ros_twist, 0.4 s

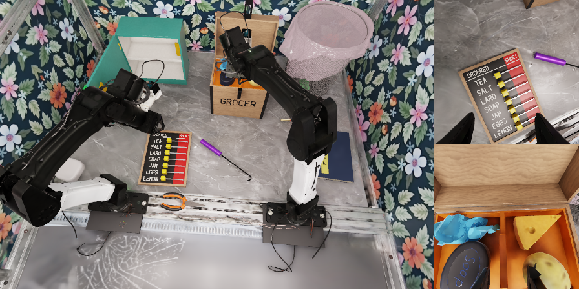R 444 -95 219, 67 -7 -74, -8 -100 2, 35. L 214 184 191, 33 -27 -90, -38 -92 14, 62. Camera -197 -49 878, 46 3 -89, 7 -100 0

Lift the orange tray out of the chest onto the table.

right_twist: {linear: {x: 0.019, y: -0.003, z: -0.019}, angular: {x: 0.00, y: 0.00, z: 0.00}}
right_gripper: {position: 0.034}
left_twist: {linear: {x: 0.000, y: 0.000, z: 0.000}, angular: {x: 0.00, y: 0.00, z: 0.00}}
left_gripper: {position: 0.062}
